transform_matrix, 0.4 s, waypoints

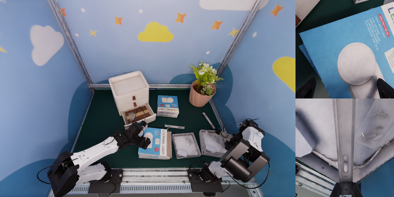R 143 -472 98, -1 -1 -100, 63 -78 0, 18. L 192 76 111, 33 -48 -81, -53 -81 26, 92. Camera -127 59 897, 65 -1 -76, 0 -100 1
right matrix: 0.776 0.630 -0.009 0.143 0.630 -0.776 -0.007 -0.472 -0.011 0.000 -1.000 0.098; gripper: 0.018
left matrix: 0.779 -0.532 0.332 0.192 -0.345 -0.806 -0.482 0.076 0.524 0.260 -0.811 0.111; gripper: 0.092

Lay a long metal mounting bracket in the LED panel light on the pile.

right matrix: 0.777 0.629 -0.007 0.144 0.629 -0.777 0.003 -0.468 -0.004 -0.006 -1.000 0.084; gripper: 0.000
left matrix: 0.807 -0.517 0.286 0.181 -0.390 -0.830 -0.400 0.092 0.444 0.211 -0.871 0.089; gripper: 0.093
